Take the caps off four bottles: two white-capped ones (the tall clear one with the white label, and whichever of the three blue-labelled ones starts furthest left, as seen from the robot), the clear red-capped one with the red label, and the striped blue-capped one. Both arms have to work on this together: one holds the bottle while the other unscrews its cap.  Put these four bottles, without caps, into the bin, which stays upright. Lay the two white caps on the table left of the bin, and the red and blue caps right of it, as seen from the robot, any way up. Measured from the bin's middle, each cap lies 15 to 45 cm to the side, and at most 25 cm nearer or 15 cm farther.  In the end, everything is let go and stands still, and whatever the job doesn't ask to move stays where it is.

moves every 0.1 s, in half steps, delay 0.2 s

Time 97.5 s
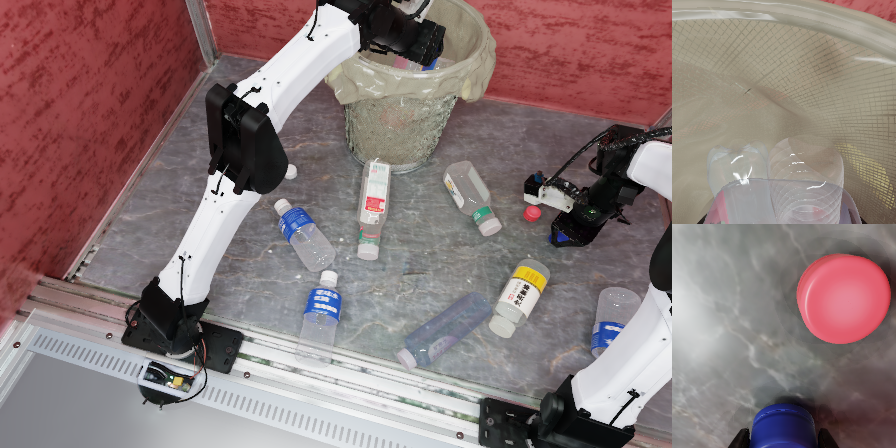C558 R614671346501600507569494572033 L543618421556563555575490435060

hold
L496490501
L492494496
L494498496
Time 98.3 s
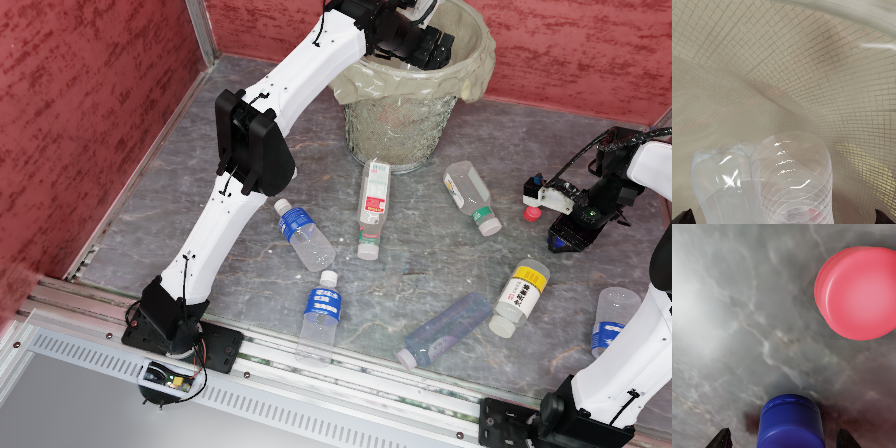C558 R614672344500600505569496572049 L545621422555564554575491435083

L498484501
L498484501
L498484501
L498484501
L498486501
L498490501
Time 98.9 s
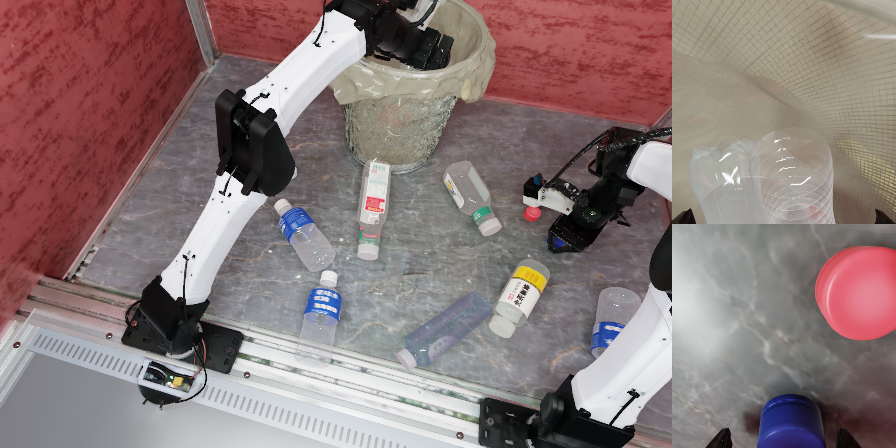C558 R614672344500600505569496572049 L545621421554565553575491435083

L500494500
L499494498
L499494498
L500494500
hold
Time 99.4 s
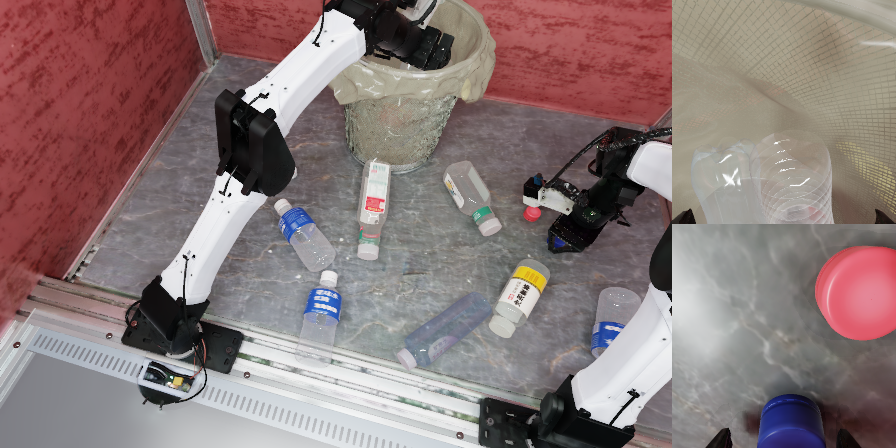C558 R614672344500600505569496572049 L545620421554564554575491435083

hold
L503504501
L501504502
L501504502
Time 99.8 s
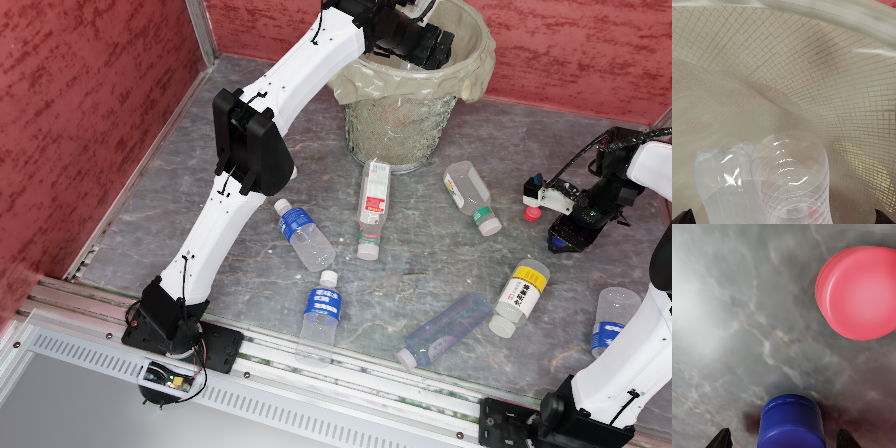C558 R614672344500600505569496572049 L544619421555564554575491435083

L503504501
L503504501
L501504502
L501504502
L503504501
L503504501
L500506500
R500494500 L494496500500502500508
R500492500 L485490499502504499508
R503466501 L468464492502512499505
R503442501 L452434485506518498500
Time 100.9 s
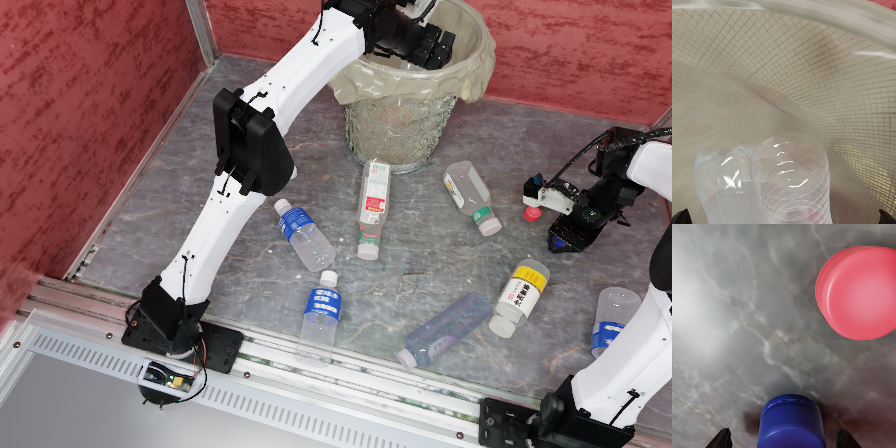C558 R614672344500600505569496572049 L545620421555564554575491435088

R499412503504502501500 L445406475510522499500
R494392506509504501500 L441404457510524503500
R477398502515508506500 L449422437505528509500
R461416497517514511500 L454448427501530515500
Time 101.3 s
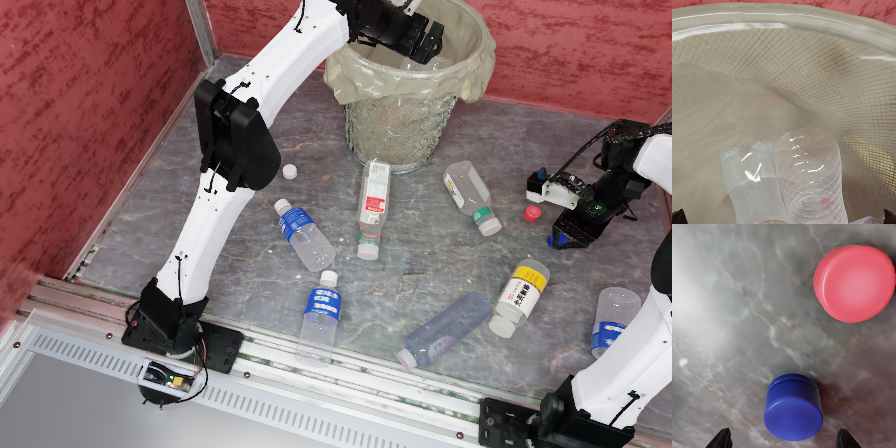C558 R614665344500600505569496572049 L538612422558562554571493430091

R441436495519518519500 L459472417498532520500
R429450497523522524500 L456484416497534522500
R417462499526522527500 L454488410498534524500
R415464506533526527500 L452484411500534523500
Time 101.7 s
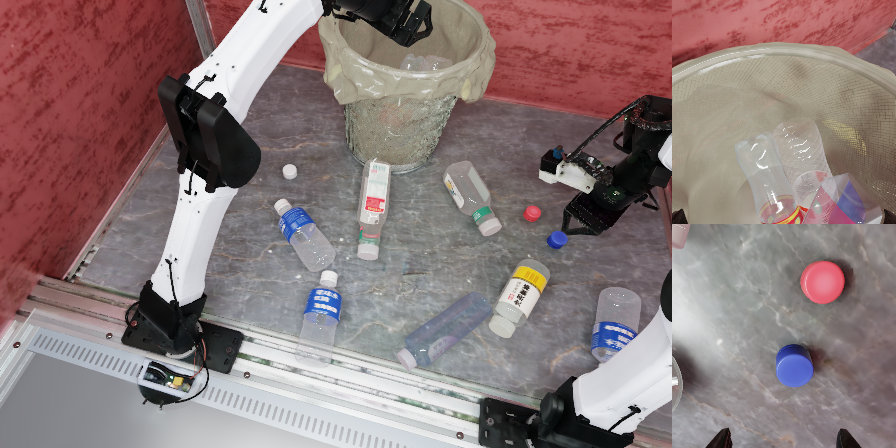C558 R610653343499599514574491567049 L531599414562561550562500422091

R415460517538528529534 L449494408498534526500
R413456524542530530534 L450502405499534528500
R412456528545530533518 L449518408498536532500
R412456528546530535500 L449528408499536534500
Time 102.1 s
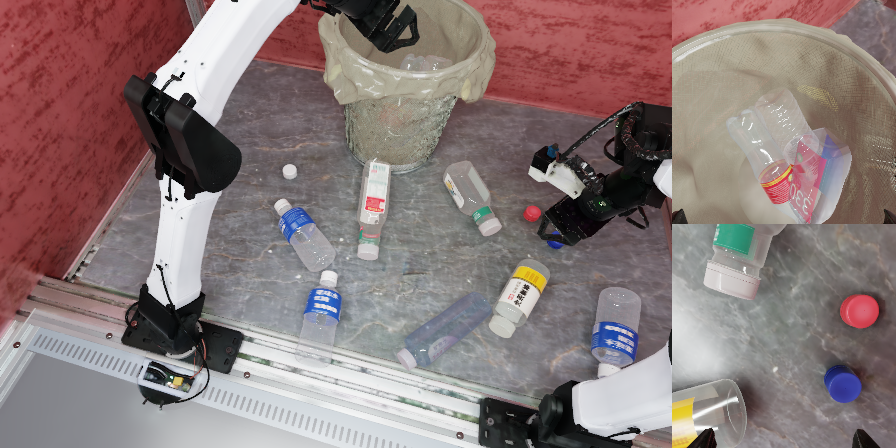C558 R598649339491596526582492557074 L525594403562565543550509414091

R415454529547530537500 L452536411499538534500
R416448533547530537500 L454544410497538535500
R417444535547528539500 L455546412497538535500
R419442536548528541500 L457548413497540535500
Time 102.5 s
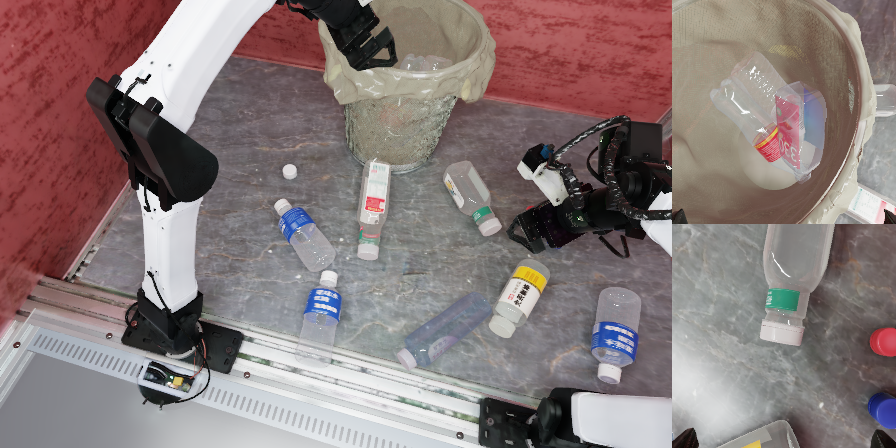C558 R584646338484588544590494544083 L517595392558573536534519408091

R423440535549528542500 L460554414497540535500
R425436534550528542500 L461558418496540537500
R430432535550528542500 L462564422496540537500
R436426535553528543500 L462568426496540537500
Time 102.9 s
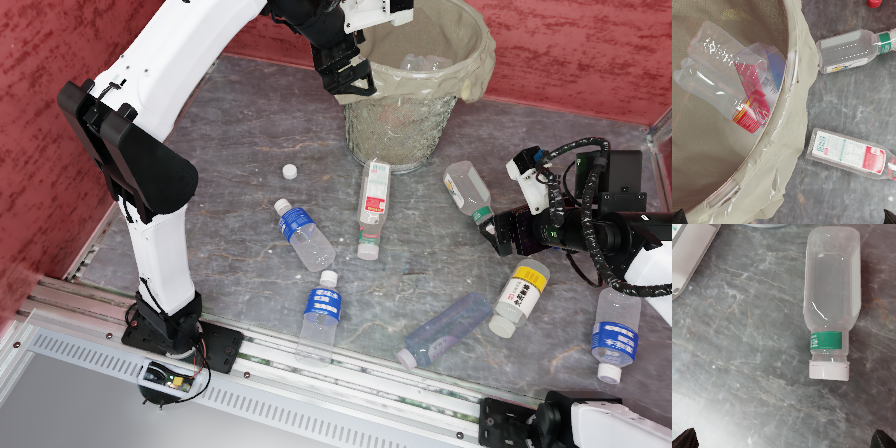C558 R571644337477576560594502533083 L512600382552580528514524404091

R440422534554528545500 L460572427494540538500
R443418530554528545500 L459570430494538538500
R444412528552528548500 L459568431494538538500
R448408526553528549500 L459568430494538538500
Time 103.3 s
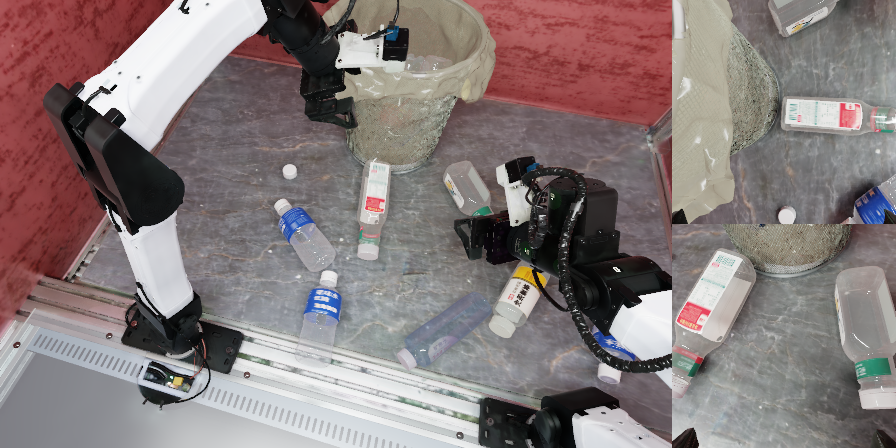C558 R559642336472561574596513525083 L508608373544588520491526404091

R450404521554528553500 L457568430494540538500
R453402516555528555500 L455568431492540539500
R455396511556526557500 L453568432492540539500
R460388507556528559500 L453568432492538539500
